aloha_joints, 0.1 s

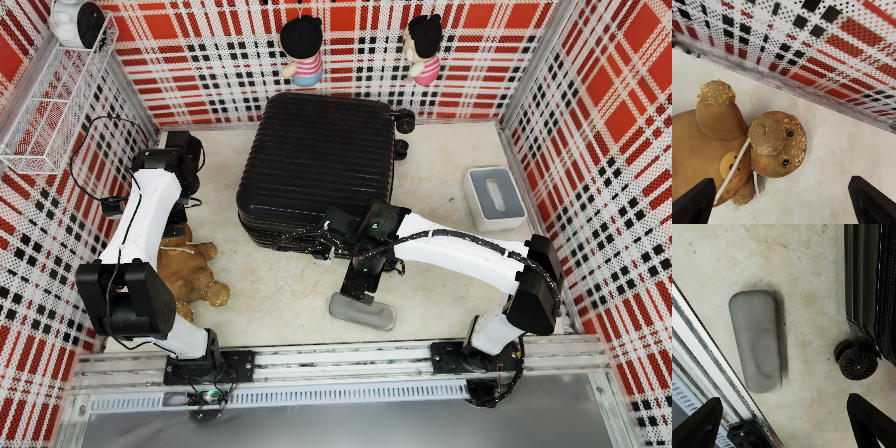R joints 62 91 78 -73 3 -9, 149 -49 152, 7 4 -100, 93 -36 5, 90. L joints -1 88 81 -75 -38 -110, 290 404 214, 11 62 -78, 91 25 33, 90. Camera -166 17 930, 50 -1 -86, -4 -100 -1
[-0.009, 1.530, 1.406, -1.311, -0.666, -1.914, 1.00, 1.080, 1.584, 1.365, -1.280, 0.047, -0.154, 1.00]

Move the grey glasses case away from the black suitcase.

[0.038, 1.594, 1.467, -1.509, -0.643, -2.032, 1.00, 1.129, 1.640, 1.267, -1.227, 0.007, -0.131, 1.00]
